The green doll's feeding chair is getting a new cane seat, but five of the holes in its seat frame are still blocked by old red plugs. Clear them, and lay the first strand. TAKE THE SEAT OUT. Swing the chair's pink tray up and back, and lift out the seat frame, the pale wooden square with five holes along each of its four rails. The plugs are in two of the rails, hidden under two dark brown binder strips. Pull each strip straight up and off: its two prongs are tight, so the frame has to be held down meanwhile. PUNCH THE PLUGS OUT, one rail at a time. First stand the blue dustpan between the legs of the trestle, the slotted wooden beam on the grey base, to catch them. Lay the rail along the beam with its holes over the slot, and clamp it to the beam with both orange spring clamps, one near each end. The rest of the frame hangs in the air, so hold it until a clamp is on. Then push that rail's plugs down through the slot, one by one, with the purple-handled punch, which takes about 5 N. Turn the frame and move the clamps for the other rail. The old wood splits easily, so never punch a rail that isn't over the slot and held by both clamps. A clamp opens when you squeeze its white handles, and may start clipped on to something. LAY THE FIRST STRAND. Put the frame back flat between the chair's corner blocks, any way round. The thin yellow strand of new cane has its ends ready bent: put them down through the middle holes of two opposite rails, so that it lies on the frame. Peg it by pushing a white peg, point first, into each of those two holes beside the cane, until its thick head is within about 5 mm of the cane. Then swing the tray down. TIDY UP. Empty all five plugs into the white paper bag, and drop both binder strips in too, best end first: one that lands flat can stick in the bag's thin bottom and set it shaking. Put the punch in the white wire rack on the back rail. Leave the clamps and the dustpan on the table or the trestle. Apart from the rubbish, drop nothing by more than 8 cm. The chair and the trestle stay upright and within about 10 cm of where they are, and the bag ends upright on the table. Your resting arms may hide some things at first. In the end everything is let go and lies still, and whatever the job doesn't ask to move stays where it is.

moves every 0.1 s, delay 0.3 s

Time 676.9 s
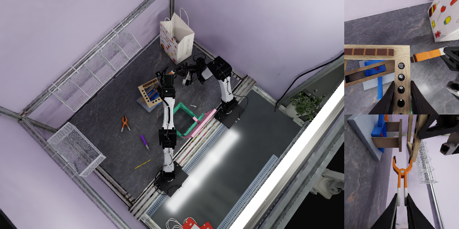C575 R501844421401504489496400499018 L490834389474584547584495554028

L486503482493489506490
L488502484494493507490
L489502488495494507490
L490502490496496507490
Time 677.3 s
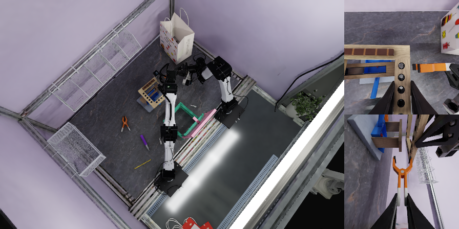C575 R501844421401504489496400499018 L488835391468586541573495568028

L491502491496496507490
L492501492497497506490
L494502493497498505490
L496502496498499503490
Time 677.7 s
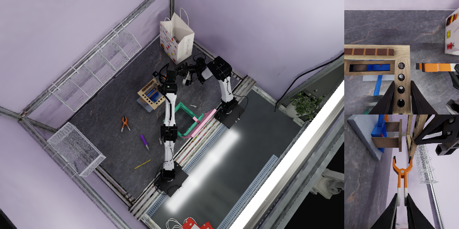C575 R501844421401504489496400499018 L487835389465585538572498570028

L498501497
hold
hold
L501497500
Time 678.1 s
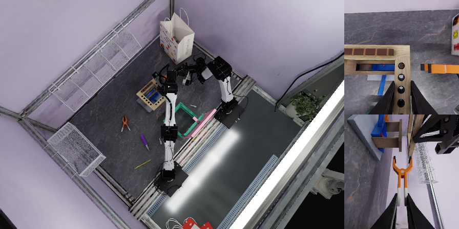C575 R501844421401504489496400499018 L486835388461585536570503571028

L501496501
L501496501
L501496501
L501496501
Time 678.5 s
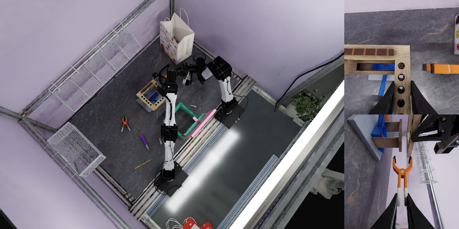C575 R501844421401504489496400499018 L485836388460585535570504571028

L501496501
L500496501
L501496501
L501496501
L500496501
L501496501
L500496501
L501496501
L505500496
L510503491502500500490
L509503491
L510500495504500501490
L508499499506499501490
L504502497505498501490
L502502497504498501490
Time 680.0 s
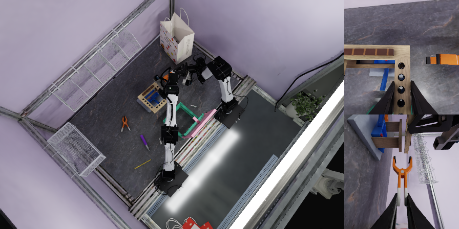C575 R501844421401504489496400499018 L489838384461586534572505570028

L501500498504498502490
L499498499503498502490
L498497500503498502490
L497497500502498502490
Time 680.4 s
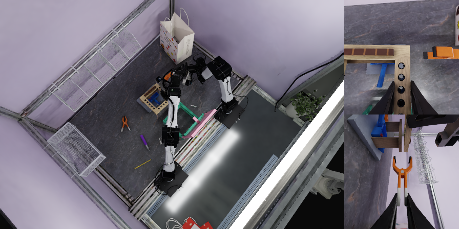C575 R501844421401504489496400499018 L491840382462585536572503570028

L496498500502498502490
L496501499501498502490
L496504498501498502490
L497506499
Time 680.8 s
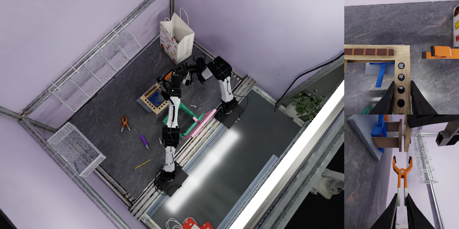C575 R501844421401504489496400499018 L492840382462585537572502570028

L498507499
L498504500
L498502500
L498500500
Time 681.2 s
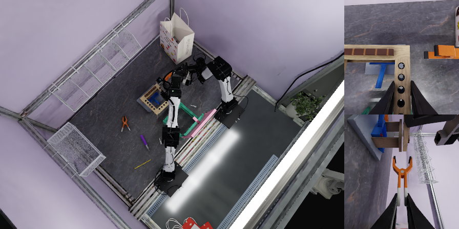C575 R501844421401504489496400499018 L491842382461585536571503570028

L498500499
L498500499
L498500499
L498500499
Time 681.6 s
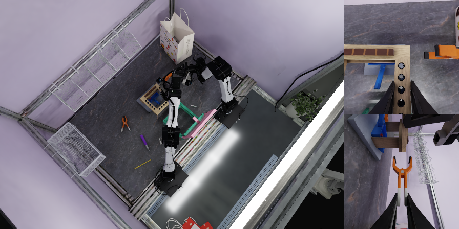C575 R501844421401504489496400499018 L491842382461584537571502570028

hold
hold
hold
hold
hold
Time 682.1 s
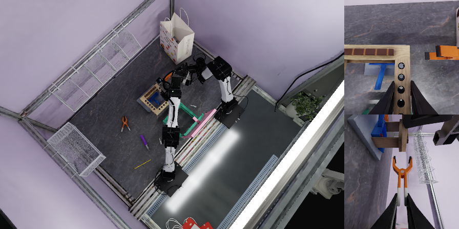C575 R501844421401504489496400499018 L491842382460584537571503571028

R498500498
R496500496501499500490
R494500494
R493499493
R491499492
R492499493501499500490
R492499495
R492498495502500501490
R492498496
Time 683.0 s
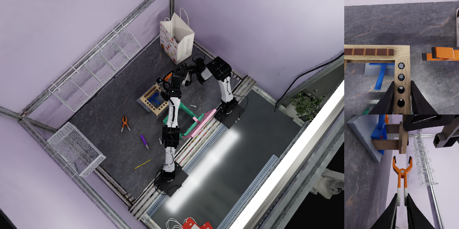C575 R499844419401504487496400499018 L491842382460584537571503571028

R492498495
R491498496502500501490
R492498496
R492498495
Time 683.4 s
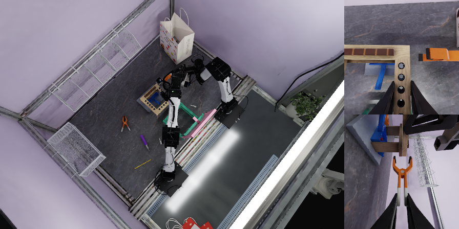C575 R498844418401504486496400499018 L491842382460584537571503571028

R492499495
R493499496
R493499495
R493499495
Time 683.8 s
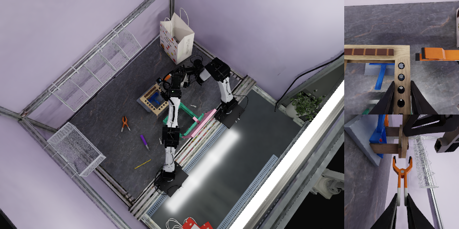C575 R496843416401504486497400498018 L491842382460584537571503571028

R492499495
R492499494
R492499495
R493499495
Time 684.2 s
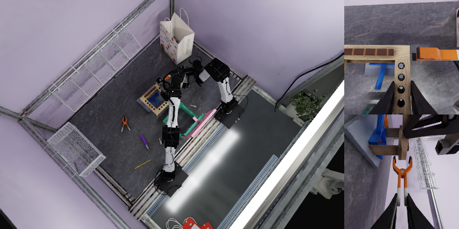C575 R494843415401504485497400498018 L491842382460584537571503571028

R492499494
R492499494
R493499495
R493499495
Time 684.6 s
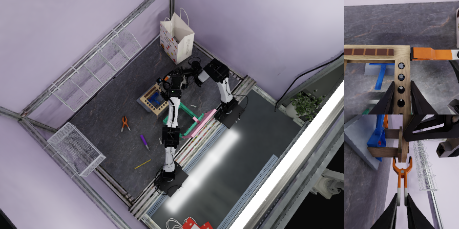C575 R492843413401503485497400498018 L491842382460584537571503571028

R493499495
R494499495
R496499497
R497500499
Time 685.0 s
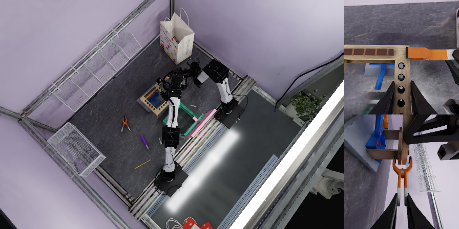C575 R491843412401503486497400498018 L491842382460584537571503571028

R498500500
R498499499
R498500499
R498500499
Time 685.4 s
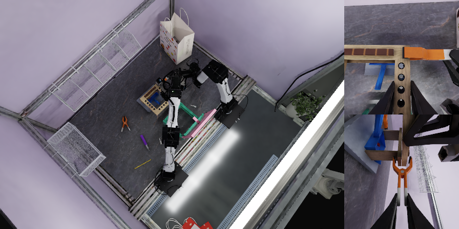C575 R490843411401503486497400497018 L491842382460584537571503571028

hold
hold
hold
hold
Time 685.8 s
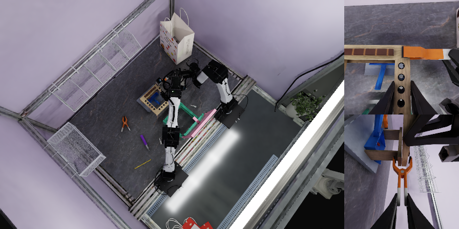C575 R490843411401504486497400497018 L491842382460584537571503571028

R500499500500499500514
R500499500500499500506
R500499500500499500525
R500498500500499500515
R501499500500500500509
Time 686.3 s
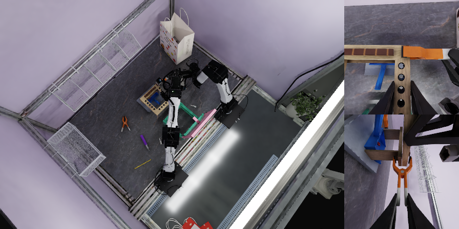C575 R490844411401504487497400497030 L491842382460584537571503571028

hold
hold
hold
R502500500500500500523
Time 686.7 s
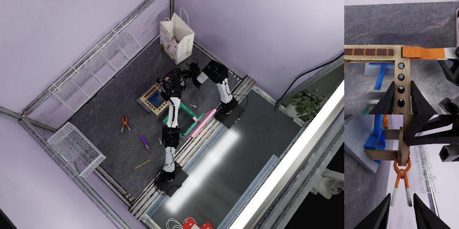C575 R490843411401504486497400497044 L491842382460584537570502571028

R502501501500500500523
R502501502500500500512
R502501501
hold
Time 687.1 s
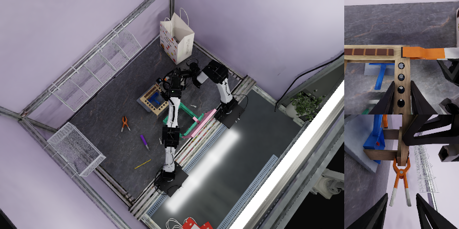C575 R490843411401504486497400497066 L491842382460584537570502571028

hold
R511501501500500498500 L500500500500500500507
R521500503501500495500
R529500504501500494500 L500500500500500500521
R530501504501499493500 L500500500500500500521
R523506501500498493500 L501500500500500500513
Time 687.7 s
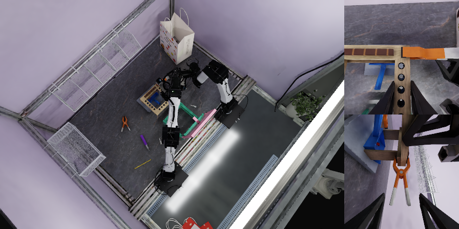C575 R492843411401505487496400496066 L491842382460584537570502571028

R517510498498498493500 L502502500
R509511496498498495500 L504496498
R505511495497498496500 L506488496
R503509496498499497500 L509478493
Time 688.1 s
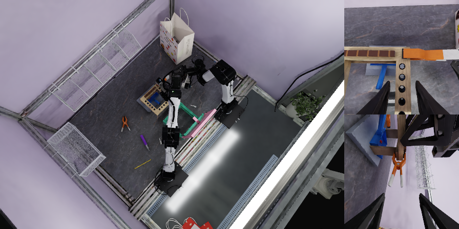C575 R500840414401509488492401493066 L490841382459583538570502571047

R503508497498499498500 L511469491
R502506497 L500468478497502497500
R502505498 L487471466494504495500
R502505498 L469483451489508491500
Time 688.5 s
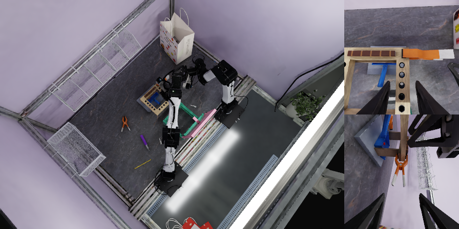C575 R501841413401511487490401494066 L492836382459583538571502571047

R501504499 L456497443485512488500
R501503500 L450511441483515487505
R500502500 L454519443484518487505
R500502500 L462525447487521488507
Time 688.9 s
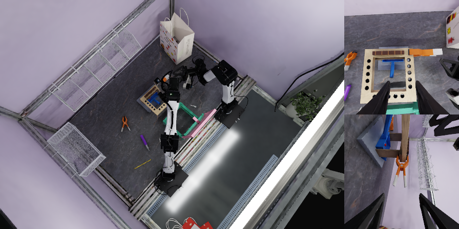C575 R501842412402512486489401495066 L483824370464586537573501568047

R500502500 L466528450492524489500
L465530456499524493508
L463531462505525496506
L462534468510525500510
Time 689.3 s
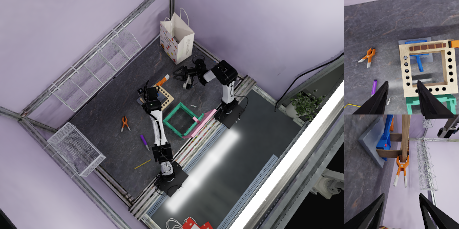C575 R501842412402512486489401495066 L462830347478594526581503558057

L460535474515525503507
L459536477518525505510
L457534480520526507507
L457531483521526508510
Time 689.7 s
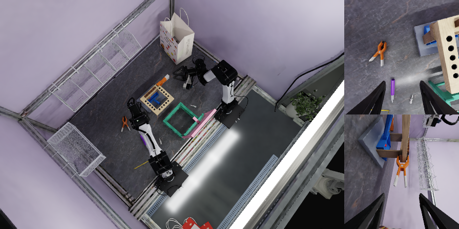C575 R501842412402512486489401495066 L449840330483594530588501547067

L458528485521526509506
L467522491519524508506
L475521496516522506500
L488518502513518503500
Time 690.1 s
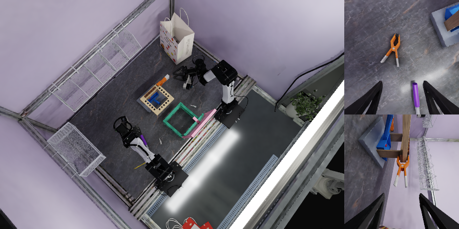C575 R501843412402512486489401495066 L431852314483587546595501532080

L496515505510515501500
L503511507508511499500
L506510508506508497500
L507511507505506496500
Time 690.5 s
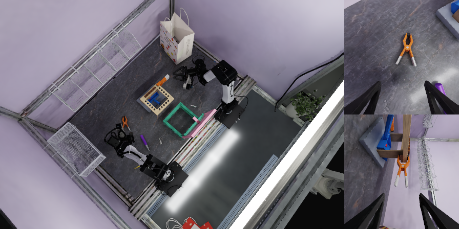C575 R501843412402512486489401495066 L425856311484582554598505521082

L508512506504505495500
L507512505504504494500
L508513505504504494500
L507511503503503494500
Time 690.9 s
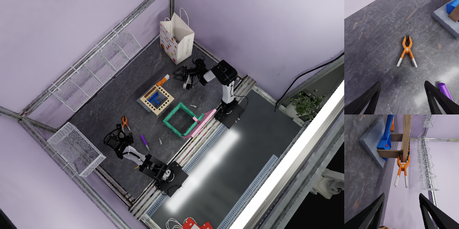C575 R501843412402512486489401495066 L424855312484581557598507517082

L505506503503502496500
L502500503
L501498502
hold
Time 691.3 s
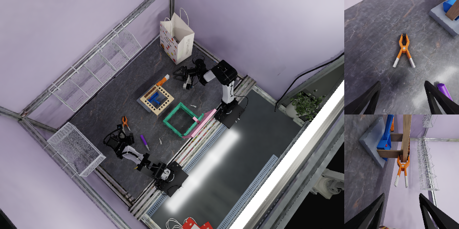C575 R501843412402512486489401495066 L426858312490580559599501515082

hold
hold
hold
L499508506
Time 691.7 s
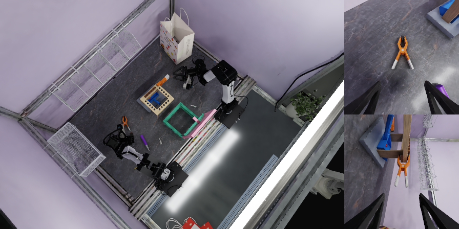C575 R501843412402512486489401495066 L426858313491579561599501514082

L499516514
L498523520
L498526522
L496519519
L493513515499497502500
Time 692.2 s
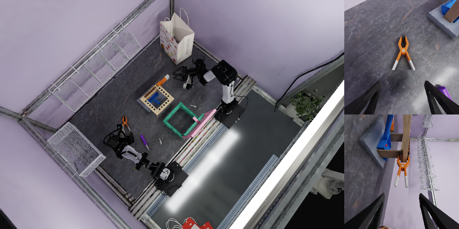C575 R501843412402512486489401495066 L426862315492579561599500514082

L492508512499497503500
L492508511499497503500
L493508511499497502500
L493508511500497502500
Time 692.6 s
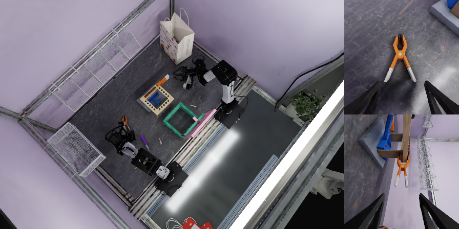C575 R501843412402512486489401495066 L426868320493579560599499513082

L493505509500498502500
L494501507500498502500
L495501504
L496501503
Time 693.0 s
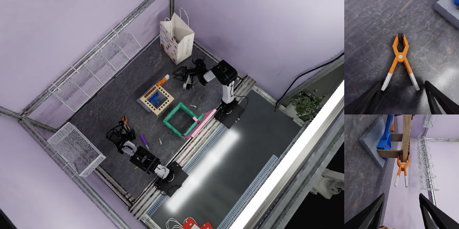C575 R501843412402512486489401495066 L425870322491579561599500514082

L497501503
L497500503498498501496
L497501503
L497500502
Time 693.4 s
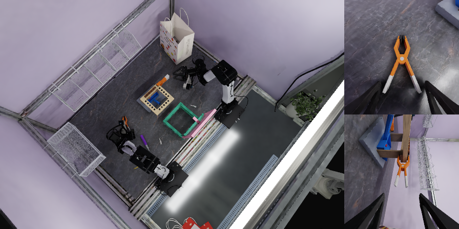C575 R501843412402512486489401495066 L425870322491579561599501514082

hold
hold
hold
L501500499500500500460
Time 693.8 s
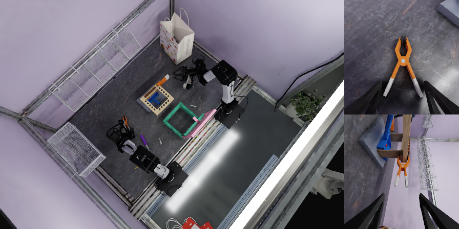C575 R501843412402512486489401495066 L424870323489579560599502515079

L501500500500500500460
L501500500500501499460
L502500500500501499460
L502500500500501499466
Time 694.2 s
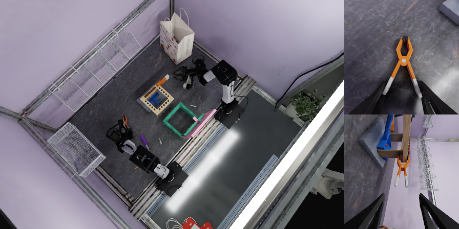C575 R501843412402512486489401495066 L424870323489579560599502516043

L502500500500501500484
L502500500500501500484
L502500500500501500484
L502487500
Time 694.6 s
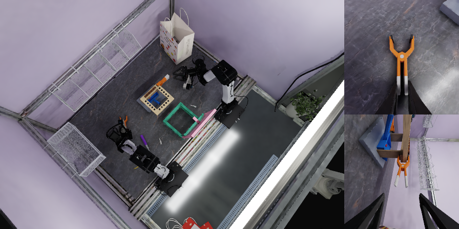C575 R501843412402512486489401495066 L424870323489580560599502516017

L502473500
L502462502505506506490
L501452505511511514490
L501453513519518524490
L504462517523523531490
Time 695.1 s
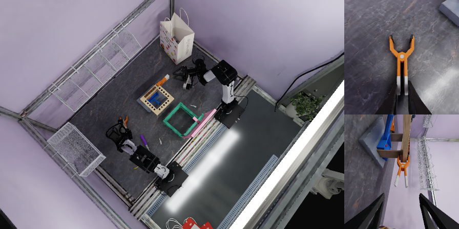C575 R501843412402512486489401495066 L425867323490580559599502514017

L504471519525526536490
L500470521527527540490
L496463524529527545490
L495461525529527548490
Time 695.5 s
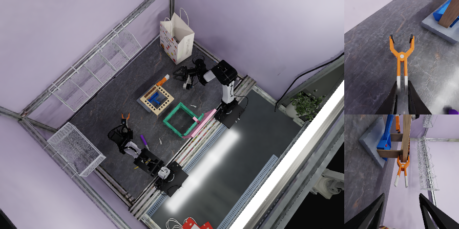C575 R501843412402512486489401495066 L428862325489569572598517498017

L500465524528526549490
L503466522527526550490
L505465520526524551490
L506464519526524552490
